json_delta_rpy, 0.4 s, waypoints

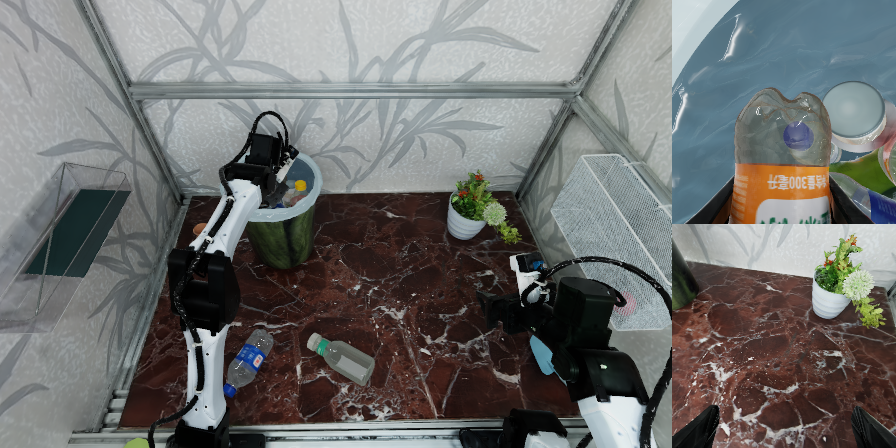R 247 -283 237, 82 18 -54, 21 -98 0, 90. L 579 235 214, 67 13 -73, -39 -78 -49, 54. Camera -109 60 886, 64 -1 -77, -1 -100 0

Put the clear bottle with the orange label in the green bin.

{"right": {"position": {"x": -0.2, "y": 0.0, "z": -0.2}, "grip": 1.00}, "left": {"position": {"x": -10.1, "y": -2.9, "z": -1.1}, "rotation": {"roll": -1.8, "pitch": 1.4, "yaw": -0.8}, "grip": 0.79}}
